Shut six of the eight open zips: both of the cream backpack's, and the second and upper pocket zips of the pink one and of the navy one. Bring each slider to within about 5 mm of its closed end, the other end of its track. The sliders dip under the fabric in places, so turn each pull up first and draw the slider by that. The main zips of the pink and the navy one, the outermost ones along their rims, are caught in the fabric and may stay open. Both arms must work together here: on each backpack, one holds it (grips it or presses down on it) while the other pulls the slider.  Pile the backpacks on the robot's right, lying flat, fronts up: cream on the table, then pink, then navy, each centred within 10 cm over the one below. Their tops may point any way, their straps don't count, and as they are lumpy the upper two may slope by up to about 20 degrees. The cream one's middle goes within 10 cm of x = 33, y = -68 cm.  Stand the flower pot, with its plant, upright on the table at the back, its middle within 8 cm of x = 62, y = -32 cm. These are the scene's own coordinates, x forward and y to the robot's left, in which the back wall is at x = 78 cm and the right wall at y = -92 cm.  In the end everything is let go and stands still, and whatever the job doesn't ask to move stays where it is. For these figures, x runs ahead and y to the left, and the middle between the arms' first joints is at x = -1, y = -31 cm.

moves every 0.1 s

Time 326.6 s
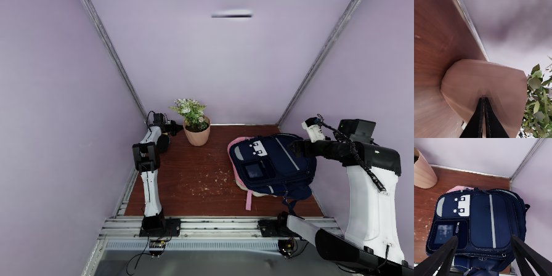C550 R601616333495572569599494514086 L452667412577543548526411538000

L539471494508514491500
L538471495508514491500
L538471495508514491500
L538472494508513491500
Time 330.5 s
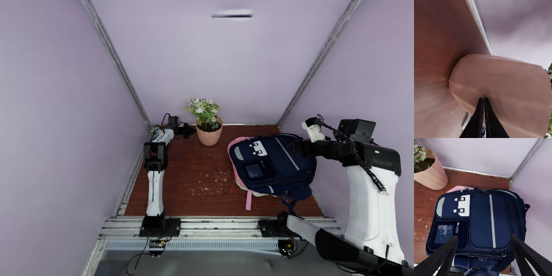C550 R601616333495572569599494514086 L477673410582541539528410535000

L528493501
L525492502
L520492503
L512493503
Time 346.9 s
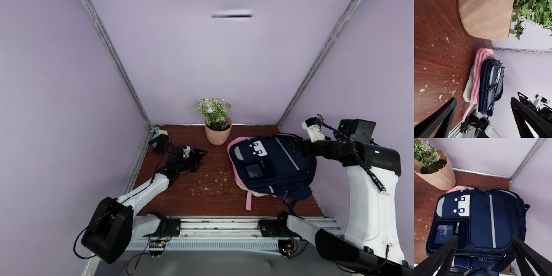C550 R601616333495572570599494514086 L493656340576538552531408522085

hold
hold
hold
hold
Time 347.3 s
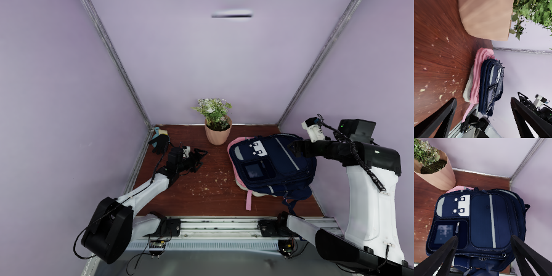C550 R601616333495572570599494514086 L493656340576538552531408522085

hold
hold
hold
hold
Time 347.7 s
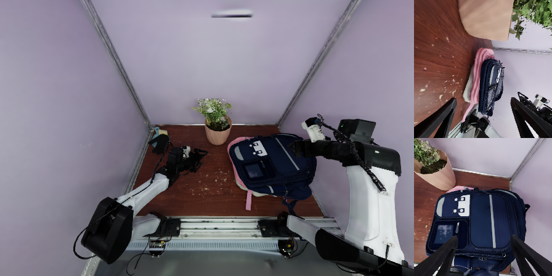C550 R601616333495572570599494514086 L493656340576538552531408522085

hold
hold
hold
hold
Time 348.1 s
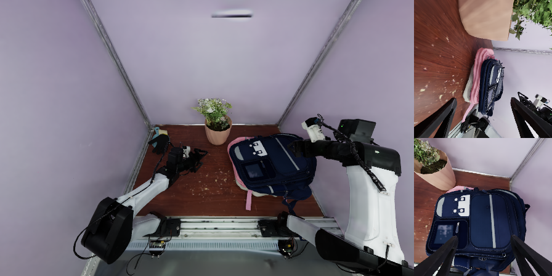C550 R601616333495572570599494514086 L493656340576538552531408522085

done
